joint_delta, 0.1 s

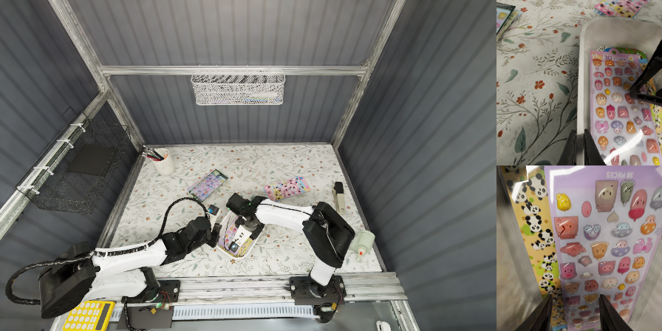R joints 51 98 62 -45 2 -93, 207 -52 42, 11 10 -99, 58 80 15, 46. L joints -55 70 24 4 -13 -19, 216 67 66, 60 -46 -65, -53 -84 10, 6. Camera -126 -47 876, 64 -1 -77, -2 -100 0

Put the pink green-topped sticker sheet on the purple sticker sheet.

R506509500493506510501 L500500500500500500494
